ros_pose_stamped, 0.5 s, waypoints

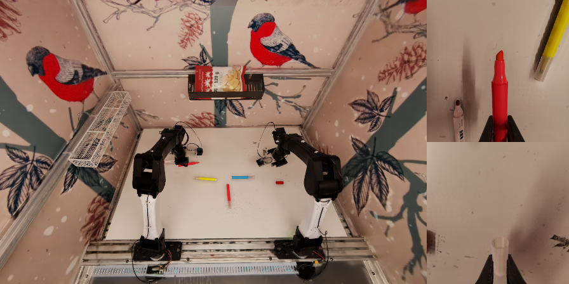R 407 -272 53, 12 2 -99, 94 31 12, 14. L 406 216 64, -1 -17 -99, -99 -16 4, 14. Camera -118 64 881, 64 0 -77, -1 -100 0
right_pose: {position: {x: 0.4071, y: -0.2715, z: 0.0531}, orientation: {x: 0.588, y: 0.807, z: 0.045, w: 0.041}}
right_gripper: {position: 0.0140}
left_pose: {position: {x: 0.4058, y: 0.2160, z: 0.0643}, orientation: {x: 0.759, y: -0.645, z: 0.049, w: 0.069}}
left_gripper: {position: 0.0139}

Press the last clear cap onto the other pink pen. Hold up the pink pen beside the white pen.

right_pose: {position: {x: 0.4187, y: -0.2317, z: 0.0759}, orientation: {x: 0.568, y: 0.799, z: 0.161, w: 0.112}}
right_gripper: {position: 0.0000}
left_pose: {position: {x: 0.3911, y: 0.1511, z: 0.0811}, orientation: {x: 0.815, y: -0.574, z: 0.062, w: 0.055}}
left_gripper: {position: 0.0000}
